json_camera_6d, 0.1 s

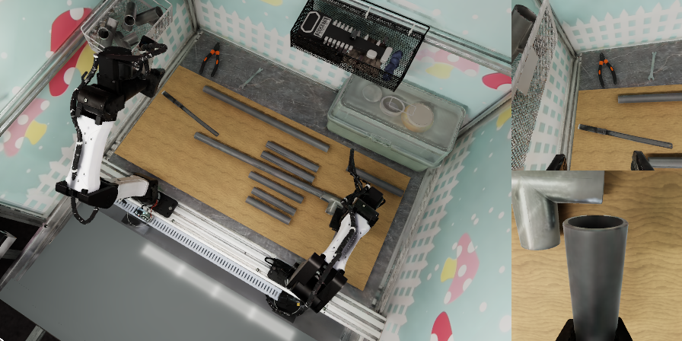R 291 192 1122, 2 30 95, 91 40 -14, 27. L -292 -291 953, 24 -56 80, 88 48 7, 40. Camera 1206, 0 -32 -95
{"right": {"position": [0.291, 0.192, 1.122], "rotation": [0.422, -0.867, 0.265, 0.906, 0.398, -0.144], "gripper": 0.027}, "left": {"position": [-0.292, -0.291, 0.953], "rotation": [0.420, -0.680, -0.601, 0.876, 0.476, 0.074], "gripper": 0.040}}

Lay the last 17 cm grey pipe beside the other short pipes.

{"right": {"position": [0.267, 0.185, 1.119], "rotation": [0.260, -0.930, 0.260, 0.966, 0.247, -0.083], "gripper": 0.000}, "left": {"position": [-0.259, -0.274, 0.966], "rotation": [0.529, -0.583, -0.617, 0.777, 0.625, 0.076], "gripper": 0.039}}
